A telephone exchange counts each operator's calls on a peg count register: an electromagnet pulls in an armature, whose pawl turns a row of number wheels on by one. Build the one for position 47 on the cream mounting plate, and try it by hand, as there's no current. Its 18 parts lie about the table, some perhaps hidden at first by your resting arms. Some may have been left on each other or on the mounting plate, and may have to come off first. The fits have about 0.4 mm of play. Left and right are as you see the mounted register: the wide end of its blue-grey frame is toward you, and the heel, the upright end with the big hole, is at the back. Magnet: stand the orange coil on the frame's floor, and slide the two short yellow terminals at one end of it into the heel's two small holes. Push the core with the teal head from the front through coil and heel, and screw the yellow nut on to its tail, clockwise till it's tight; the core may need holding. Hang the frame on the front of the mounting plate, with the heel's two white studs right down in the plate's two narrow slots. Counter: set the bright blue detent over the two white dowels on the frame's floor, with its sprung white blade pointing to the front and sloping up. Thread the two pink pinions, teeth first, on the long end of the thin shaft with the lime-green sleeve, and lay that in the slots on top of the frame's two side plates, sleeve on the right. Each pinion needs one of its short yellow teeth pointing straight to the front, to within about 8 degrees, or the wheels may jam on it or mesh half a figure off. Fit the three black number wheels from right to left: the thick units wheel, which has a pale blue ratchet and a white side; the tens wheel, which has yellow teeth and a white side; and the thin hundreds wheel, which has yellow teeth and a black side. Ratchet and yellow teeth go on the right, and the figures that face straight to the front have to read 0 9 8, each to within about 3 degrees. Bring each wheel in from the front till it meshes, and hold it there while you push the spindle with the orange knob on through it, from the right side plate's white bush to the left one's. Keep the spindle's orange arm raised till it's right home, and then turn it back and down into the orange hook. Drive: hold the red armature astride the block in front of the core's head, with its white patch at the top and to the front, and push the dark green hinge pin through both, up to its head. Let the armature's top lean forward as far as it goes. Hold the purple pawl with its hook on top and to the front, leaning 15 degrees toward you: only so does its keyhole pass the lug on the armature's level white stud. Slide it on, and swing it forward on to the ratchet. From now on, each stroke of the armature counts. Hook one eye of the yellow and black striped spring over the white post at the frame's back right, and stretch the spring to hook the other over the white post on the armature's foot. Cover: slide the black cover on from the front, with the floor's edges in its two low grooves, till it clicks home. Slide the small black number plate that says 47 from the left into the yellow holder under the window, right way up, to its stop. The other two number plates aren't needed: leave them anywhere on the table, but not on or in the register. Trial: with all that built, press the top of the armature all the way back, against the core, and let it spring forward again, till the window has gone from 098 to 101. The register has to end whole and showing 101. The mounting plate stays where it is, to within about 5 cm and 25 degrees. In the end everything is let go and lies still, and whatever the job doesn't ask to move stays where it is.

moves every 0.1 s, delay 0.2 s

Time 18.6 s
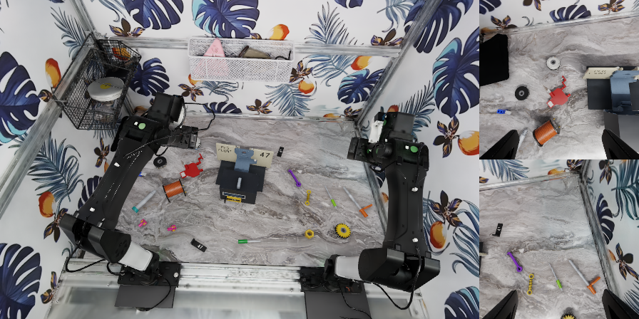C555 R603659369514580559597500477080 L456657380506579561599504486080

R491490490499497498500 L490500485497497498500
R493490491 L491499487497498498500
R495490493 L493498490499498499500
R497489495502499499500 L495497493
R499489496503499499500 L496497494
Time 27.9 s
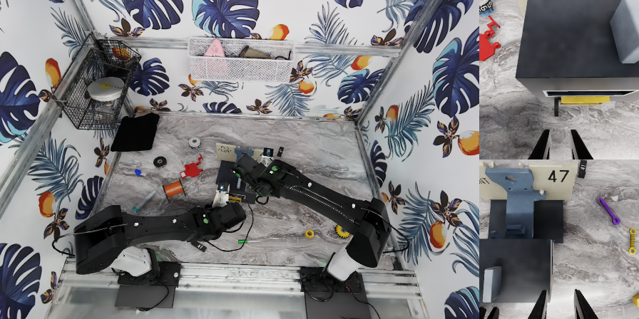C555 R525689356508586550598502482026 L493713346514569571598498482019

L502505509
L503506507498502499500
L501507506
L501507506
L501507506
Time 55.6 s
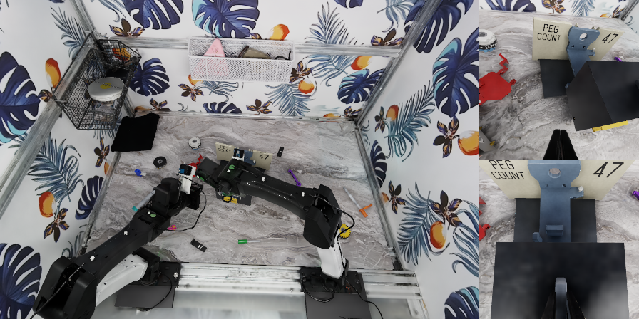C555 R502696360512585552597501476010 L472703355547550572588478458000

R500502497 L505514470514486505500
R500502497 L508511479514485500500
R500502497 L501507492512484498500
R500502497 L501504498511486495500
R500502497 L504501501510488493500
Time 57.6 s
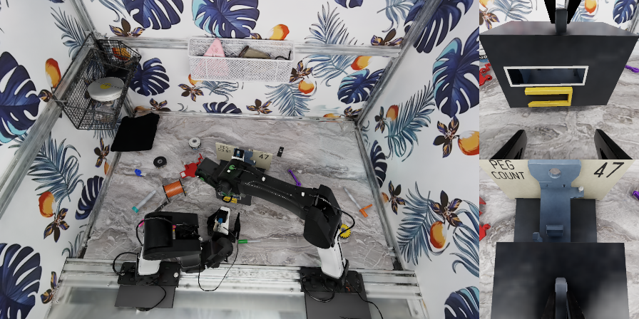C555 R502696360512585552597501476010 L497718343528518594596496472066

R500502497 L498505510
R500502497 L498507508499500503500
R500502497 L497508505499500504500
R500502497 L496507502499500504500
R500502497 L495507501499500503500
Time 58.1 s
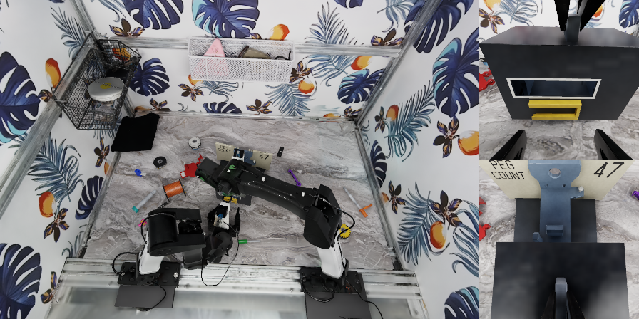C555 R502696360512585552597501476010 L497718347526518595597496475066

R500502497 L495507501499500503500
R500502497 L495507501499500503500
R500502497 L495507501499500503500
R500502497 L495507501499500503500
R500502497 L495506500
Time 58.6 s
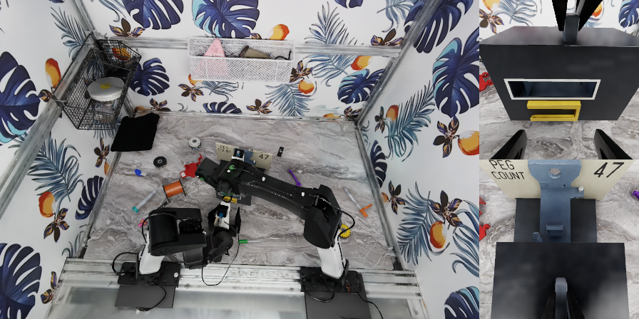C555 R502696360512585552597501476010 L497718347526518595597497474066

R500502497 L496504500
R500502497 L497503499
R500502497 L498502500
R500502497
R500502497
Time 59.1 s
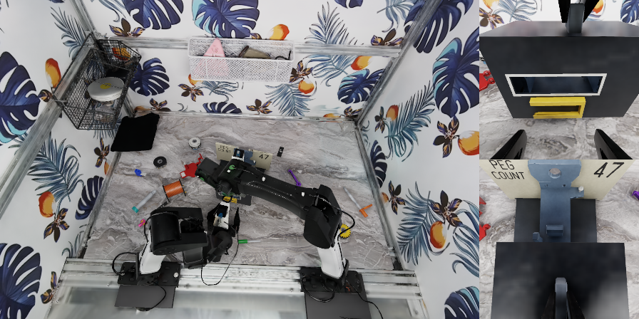C555 R502696360512585552597501476010 L496720347525519595597498474066

R500502497
R500502497
R500502497 L501500504
R500502497 L502499508501500501500
R500502497 L503499510
R500502497 L505498510
R500502497 L507496509
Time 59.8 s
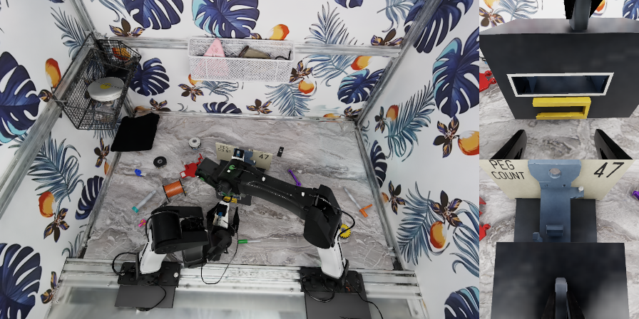C555 R502696360512585552597501476010 L495720349524519595597501475066

R500502497 L507496507
R500502497 L507497507501500499500
R500502497 L507497508
R500502497 L506497506
R500502497 L504497504
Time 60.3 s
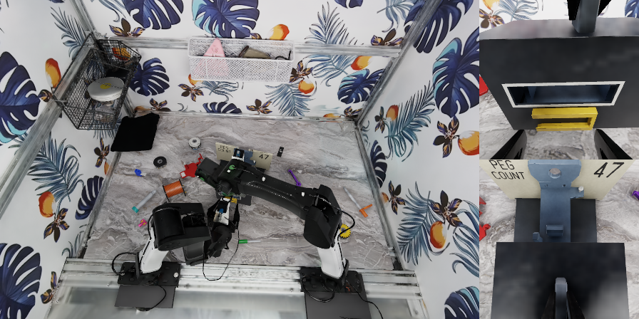C555 R502696360512585552597501476010 L496720352524519595597501475066

R500502497 L504498502500500499476
R500502497 L504498501500500498476
R500502497 L502498502500499499487
R500502497 L501498502500499499489
R500502497 L501498502500499499489
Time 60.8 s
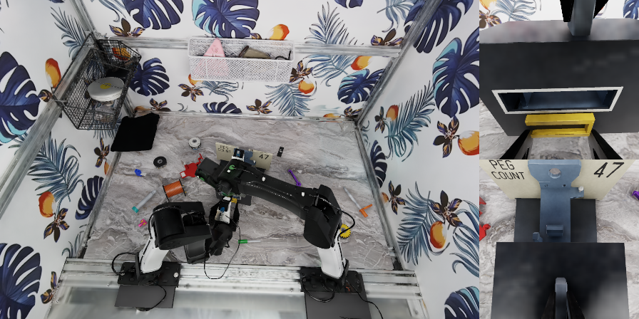C555 R502696360512585552597501476010 L497720353525519595597500474054

R500502497 L501498502500499499489
R500502497 L501498502
R500502497 L501498502
R500502497 L501498501
R500502497 L501498502
R500502497 L501498502
R499502497 L500498501
R500502497 L501498502
R500502497 L501498501
R500502497 L501498501
R500502497 L501498502
R500502497 L500498502
R500502497 L501498502
R500502497 L501498501
R499501494 L500498499
R497501491499500500491 L500499496
R497501490 L499499493
R497501488 L498499491
R496500486 L497500490
R496500484500500500491 L496500488
R496500484 L496500486
R496500486 L495500485499500499490
R496500488 L495500487
R496500488 L496500488
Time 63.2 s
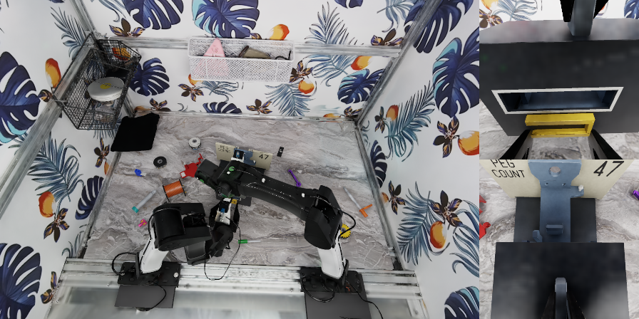C555 R502696359512585552597501477010 L497720351524519595597500475054

R497500490 L496500490
R497500494 L497500494
R498500497 L499500495
R498500498 L499500496
R498500499 L499500497
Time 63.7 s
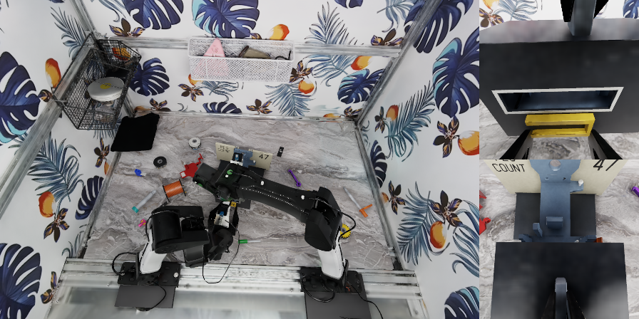C555 R501696356512585552597501477010 L496720349524519595597500475054

hold
hold
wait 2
R500500497 L498501496500499500490
R500500492 L496502492499498500490
R499500489 L495501489
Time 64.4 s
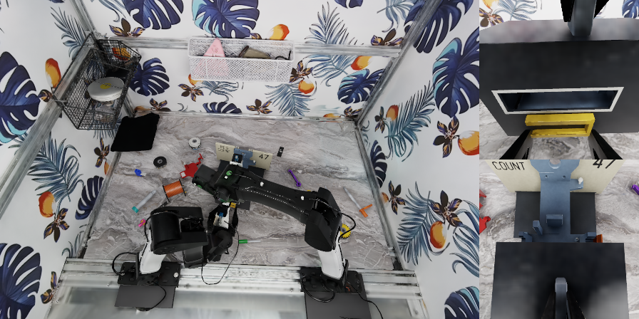C555 R501696355512585552597501476010 L496720348525520595597501475054

R499500488 L494502489
R499500489 L495502489
R499500490 L495502489
R498500489 L495502489
R498500489 L495502489
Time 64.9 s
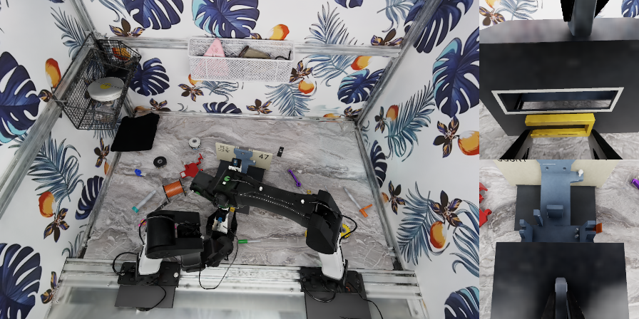C555 R500696350511585552597501477010 L494720343524520595597501475054

R498500489 L495502489
R498500489 L495502489
R498500489 L495501489
R498500490 L495501489
R498500491 L495501490
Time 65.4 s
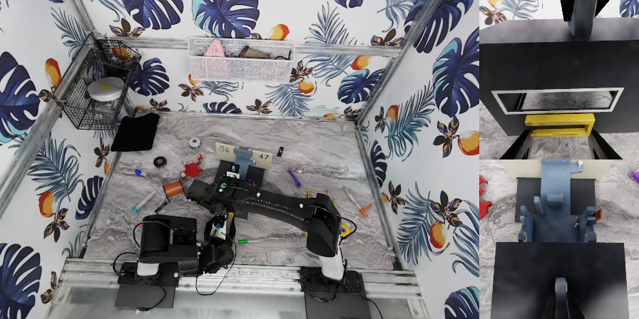C555 R498696345512585552597501477010 L493720337525520595597501475054

R498499492 L495501492
R498498495 L495500494501498500490
R497497495 L496498495
R497496495 L497497495
R496495496 L497496495502498499490
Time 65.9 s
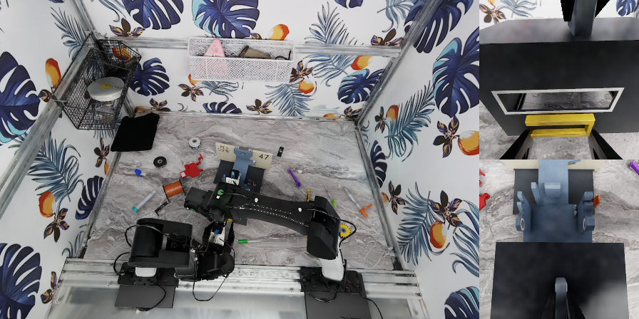C555 R498697341512585551597501475010 L493721333526522594596501473054

R496495498 L498495498502497499490
R496495501501497500491 L498495501502497499490
R496495503502497500491 L498495503502497499490
R496495504502497499491 L499495504502497498490
R496495504502497499491 L499495504502497498490
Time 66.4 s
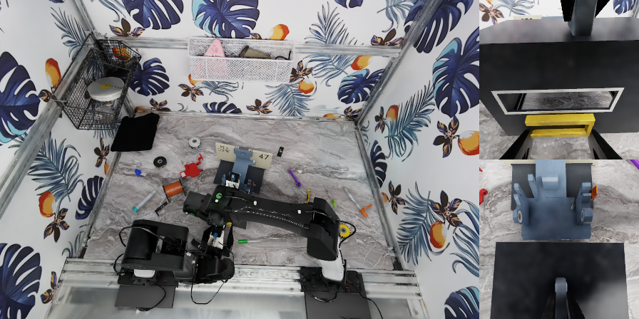C555 R498697338513586550596501474010 L492721331527522594596501472054

R496495504502497499491 L499495504502497498490
R496495504502497500491 L499495504502497498490
R497495504502497500491 L499495504502497498490
R497495504501497500491 L499496503502497498490
R498496503 L500497502502498498490
R498498502 L500498501
hold
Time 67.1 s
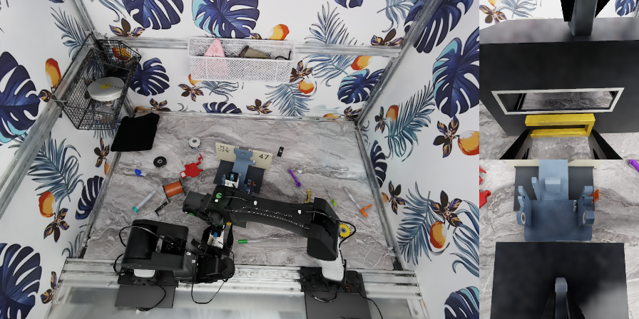C555 R497696339512585552597501476010 L492720332525521595596501474054

hold
hold
hold
hold
L499501499499500500514
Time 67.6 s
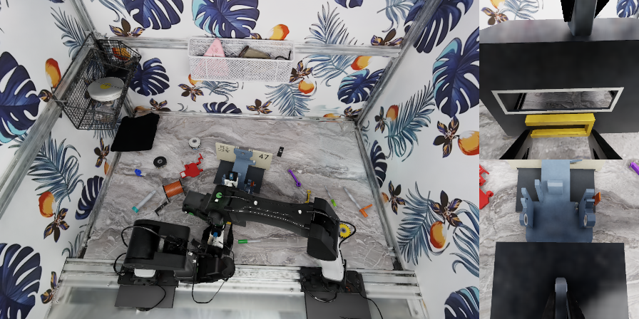C555 R497696339512585552597501477010 L492720332525519595597501475054

L498502500499499500514
L496502497499499502510
R503500501 L495504493499500506500
R504500501 L494504491500501508500
R504499502 L494504490500502509500
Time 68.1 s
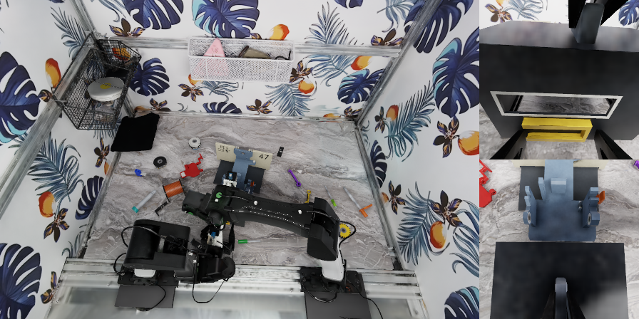C555 R496696339510585551598502478010 L492720332524519595597494477066

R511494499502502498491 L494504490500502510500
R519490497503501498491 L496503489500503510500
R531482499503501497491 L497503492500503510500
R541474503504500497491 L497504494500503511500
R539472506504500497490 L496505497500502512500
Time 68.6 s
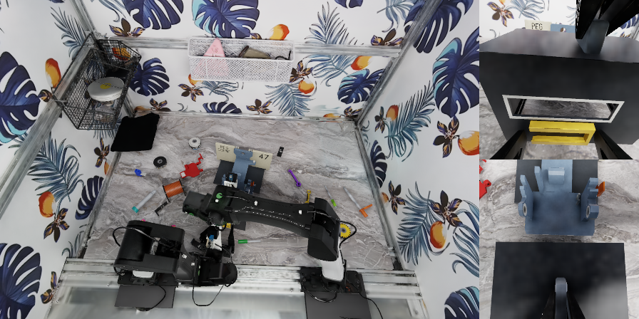C555 R498697336510588547598500478010 L492719328525518595597490477066

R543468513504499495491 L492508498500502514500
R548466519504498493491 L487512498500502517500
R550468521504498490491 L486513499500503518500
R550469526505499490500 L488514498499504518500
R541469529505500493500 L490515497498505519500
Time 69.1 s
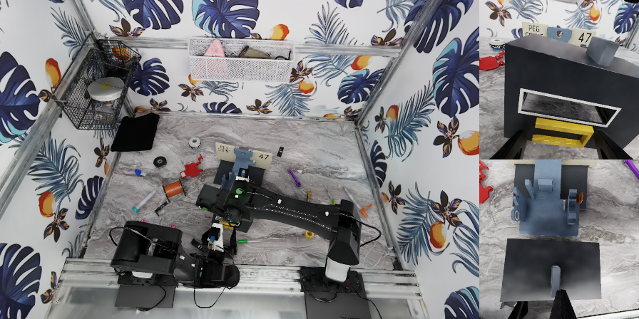C555 R509686337507589546598502481000 L493717328525517595597488477066

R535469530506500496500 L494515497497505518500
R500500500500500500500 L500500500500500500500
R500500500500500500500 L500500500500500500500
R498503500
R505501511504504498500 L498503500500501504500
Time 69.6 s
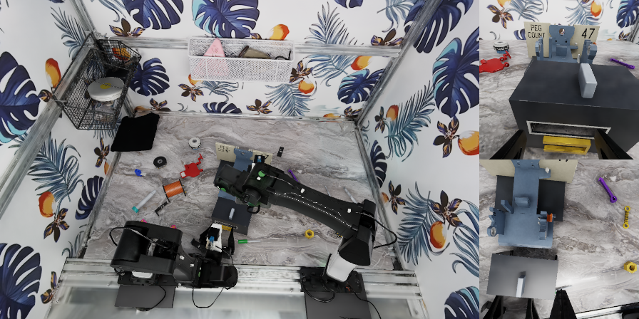C555 R515681338508591542599498485000 L492718328524517596597490477066

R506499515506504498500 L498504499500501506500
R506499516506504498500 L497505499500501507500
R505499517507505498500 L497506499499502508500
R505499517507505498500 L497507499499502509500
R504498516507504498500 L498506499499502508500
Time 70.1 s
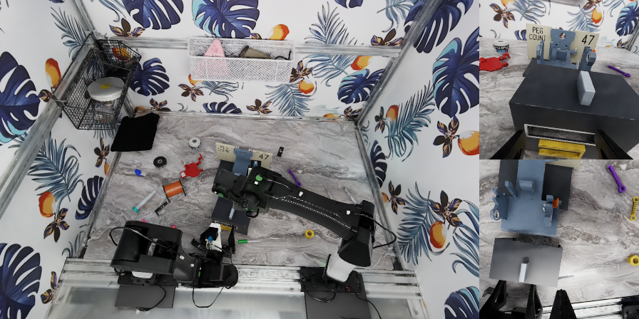C555 R515682337508592539599498486000 L492717328524516596597487478066

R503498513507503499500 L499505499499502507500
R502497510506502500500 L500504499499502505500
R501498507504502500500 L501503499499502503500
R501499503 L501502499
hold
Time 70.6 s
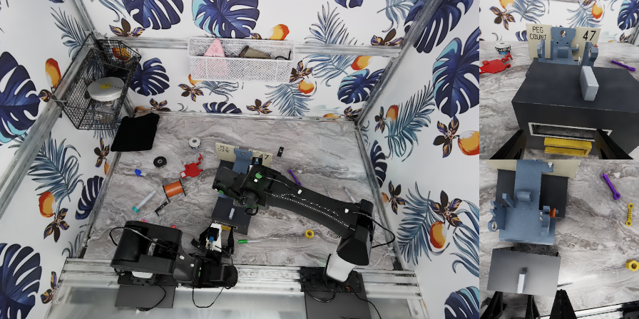C555 R516682340510590543599497483000 L491718328524517596597493477066

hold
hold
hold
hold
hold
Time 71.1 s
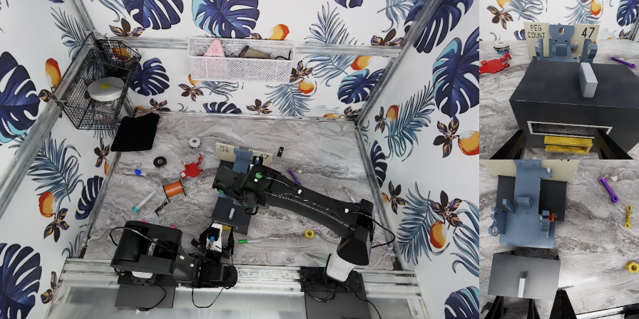C555 R517681341511589544598497482000 L491719328524518595597495476066

L498501497
L495503495499500500500
L495503494498500502500
L496502492498500503500
L494498492494503506460
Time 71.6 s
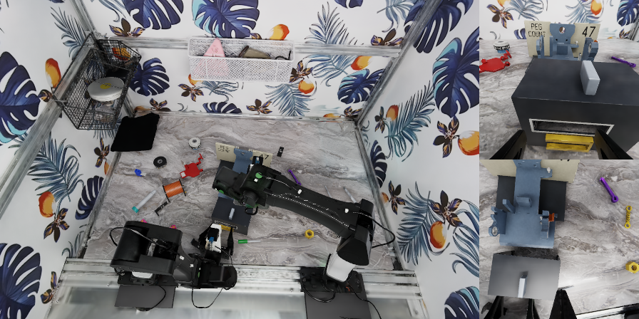C555 R517681341511589544598497482000 L490720327524519595597496476066

L489496492491506510460
L481493495487509514473
L475494496485511518493
L473497497484511520500
L472499498484511521500
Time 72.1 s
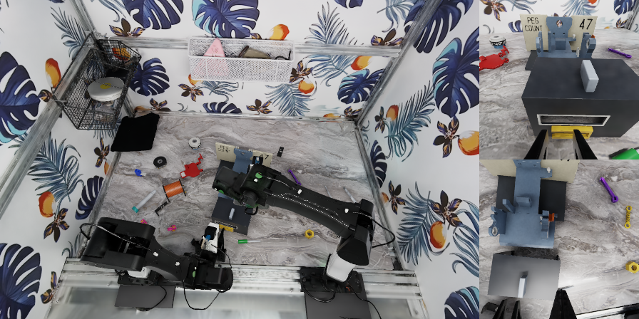C555 R517681341511589544598497482000 L487715325531531590595496469021

L472502499483511522500
L473503498482512521500
L477500499481512519500
L483495500479513516500
L486490507478510513500
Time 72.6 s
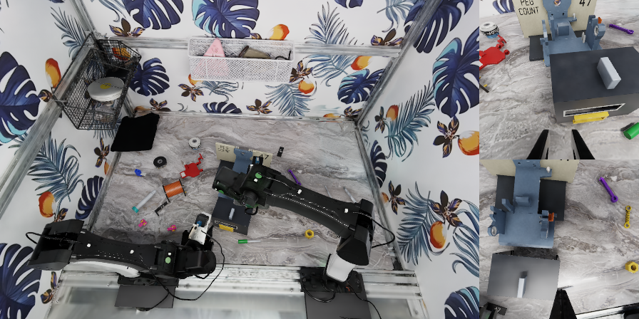C555 R517681341511589544598497482000 L478711326533552578591502459021

L488487511478509510500
R499500501501501501500 L488488517478505509500
R498499502502502502500 L490486520479503507500
R488510501502505504526 L492488521481501506500
R478521501503508505526 L493489520482500505500
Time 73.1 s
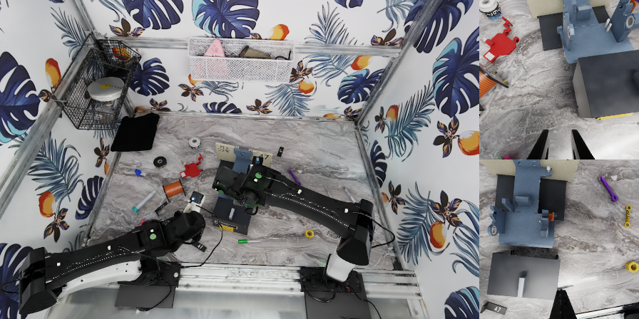C555 R517681341511589544598497481000 L470705336524573564592502462021

R475526500504508505517 L495491515485501504500
R472529498504508504500 L495488517486499503500
R474525498505507504500 L494487518487497502500
R476520500506507503500 L493486520489496502500
R481516500506506502500 L494488517491496501500
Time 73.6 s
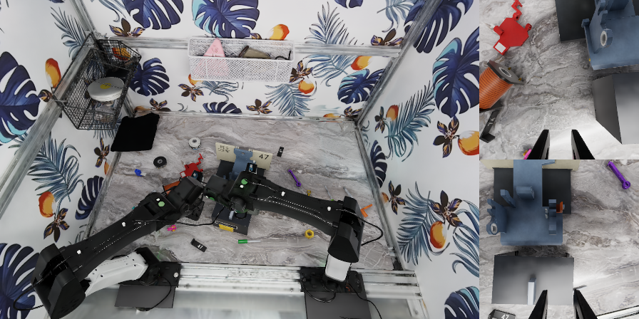C555 R509692340512590543596500473025 L466703345513587548594503467021

R485512501506504501500 L496489513493497501500
R487507502506503501500 L497490512495498501500
R489504503506502501500 L498490511496498500500
R489502503505502501500 L498491510497498500500
R489501503505501502500 L499491509497498500500
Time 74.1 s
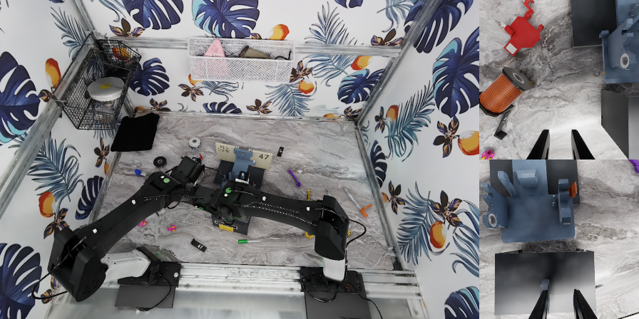C555 R504699338515589543595499468025 L464700352508591540596504472021

R489500502505501502500 L499491509498498500500
R490500502505500502500 L498491509498498499500
R490500502505500501500 L498491509498498499500
R492498503505500501500 L499492506
R493496503504500501500 L501493504
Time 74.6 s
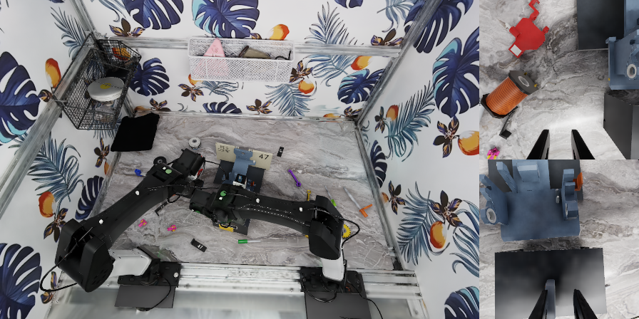C555 R502702338516589544594499467025 L463699355506593537597504474021

R494494504504500501500 L501494502
R494493504504500502500 L501493502
R496494503504500501500 L501493503
R496495503504500501500 L501493503
R497495503504499501500 L501495503
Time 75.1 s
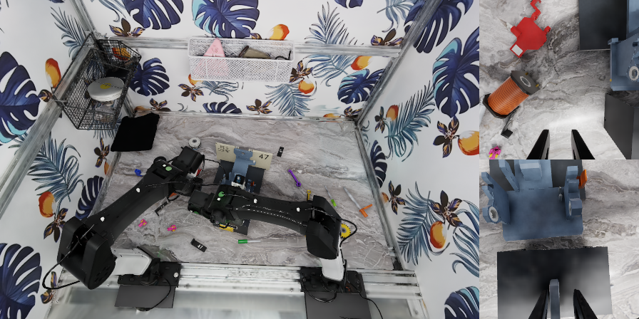C555 R501702338516588544594500467025 L463699355506593536597504474021

R497496502 L501497501
R498498501
hold
hold
hold
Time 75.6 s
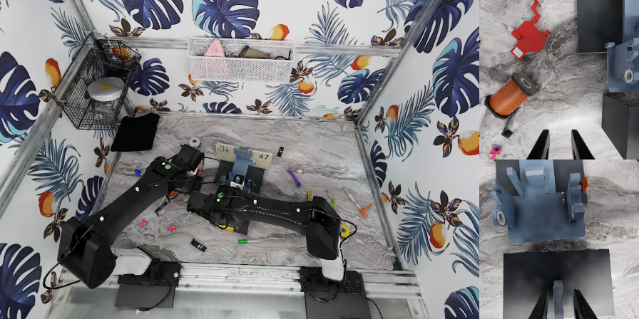C555 R501701339515587547594501467025 L463697356506593536597503475021

hold
R499504499499499500500
R497509498498498501500
R497509498498498501500
R499512497497497500500
R501513495496497499500
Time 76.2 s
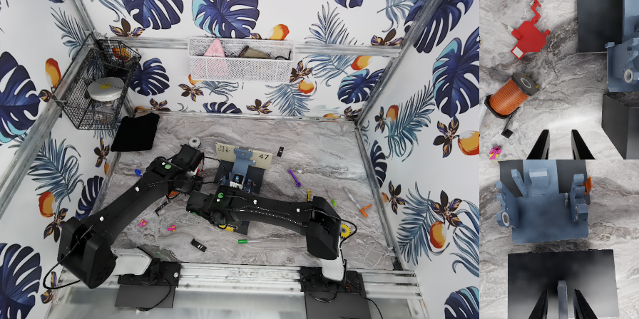C555 R499701339513587548594504467025 L463697356506593536597503475021

R501514495495497499500
R501514494495497499500
R501515494495497499500
R502516493494497499500
R502513494495498499500
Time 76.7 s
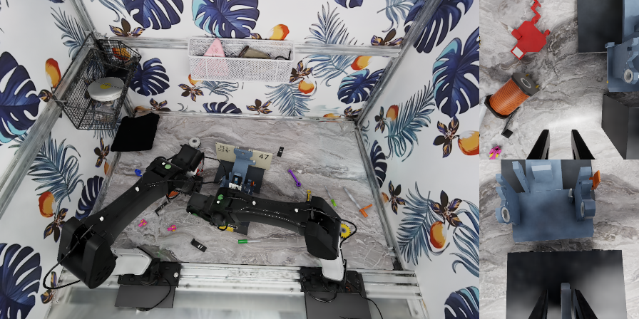C555 R499704339512587548595504469025 L463697356506593536597503475021

R502510494495498499500
R503508495496499499500
R503508495495499498500
R504508495495499498475
R504508495495499498475
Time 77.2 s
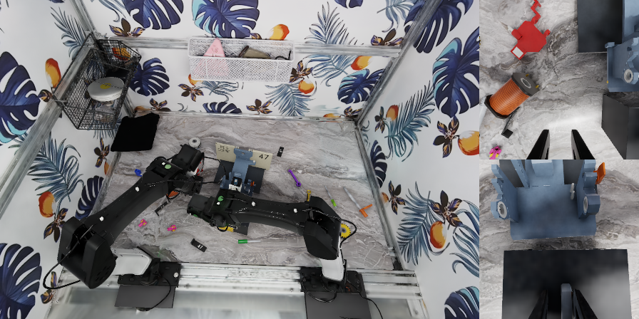C555 R499706339512587547595503470025 L463697356506593536597503475021

R503507496496499499491
R503507496497500499491
R503507496497500499491
R503506496497500499491
R503506497497500499491
R503506497497500499491
R503506497497500499491
R503506496
R503506496
R503506496497500499491
R503506496497500499491
R503506496497500499491
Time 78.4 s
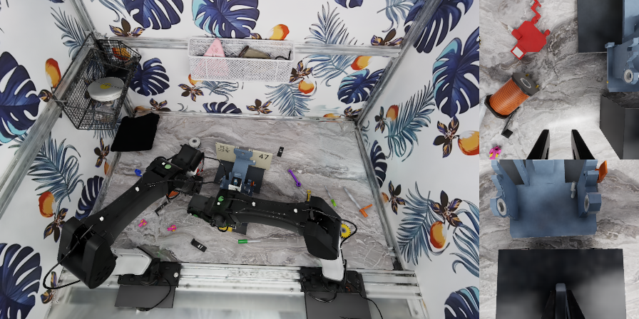C555 R499706339511588547596503472010 L463697356506593536597503475020

R503506496497500499491
R503506496497500499491
R503506496497500499491
R503506496497500499491
R507498496497500498491 L513500507501498499500
R512490495497500498491 L526499514501497498500
R515483495497500497491 L534499519502496497500
R525480493497500498491 L538499521503496497500
R534477492 L538499521503496497500
R539474494 L538499521503497497500
R542473495 L535507519502498498500
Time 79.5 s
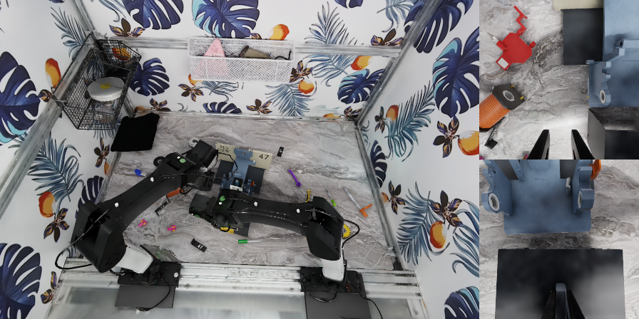C555 R503705336513589543596500472010 L476697362508593537597500477020

R542474497503499502491 L532514516502499499500
R542477496504499502491 L529519514
R541478497504499503491 L519513509501500500500
R540479498504498503491 L510505506
R540480499504498502491 L503499503
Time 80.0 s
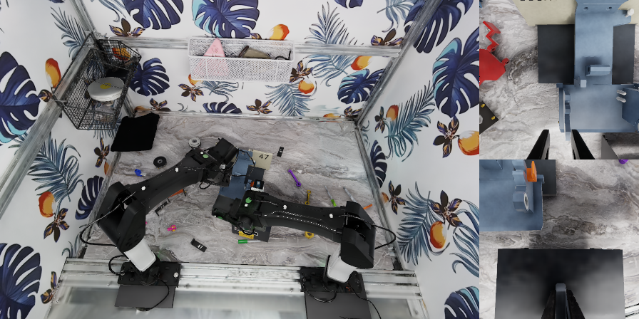C555 R521701331514590541596497473010 L489703367510593536597499477020

R540480502504497502491 L501498502
R541481504504496501491 L501499501
R539483505504496501491
R539484510504495501491
R539486515504494501491
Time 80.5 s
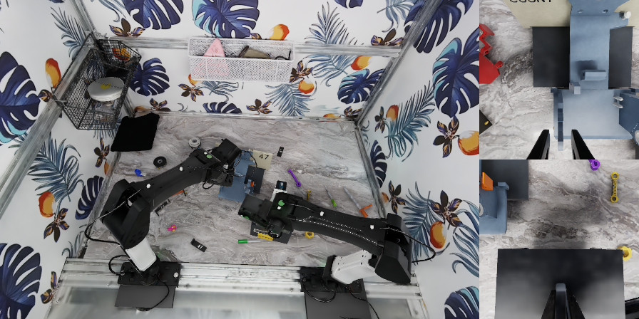C555 R538698329512590541597498475010 L490703368510592537597498477020

R534487517504494501491
R530487522505493502491
R527487527506492502491
R526487529506492503491
R525487531507492503491
